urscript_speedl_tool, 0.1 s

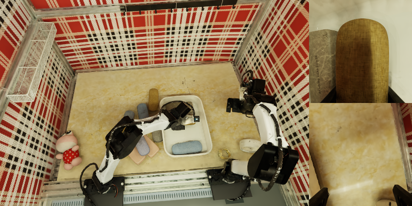R 406 809 441, 6 92 39, 99 0 -15, 92. L 127 934 434, 33 86 40, 4 41 -91, 60. Camera 977, -2 86 51, 100 2 0

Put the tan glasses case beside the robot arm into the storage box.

speedl(in_tool([0.000, 0.000, 0.000, 0.00, 0.00, 0.00]), a=5) # right
rq_move(0) # right
speedl(in_tool([-0.001, 0.005, 0.002, -0.02, -0.01, 0.01]), a=5) # left
rq_move(54) # left
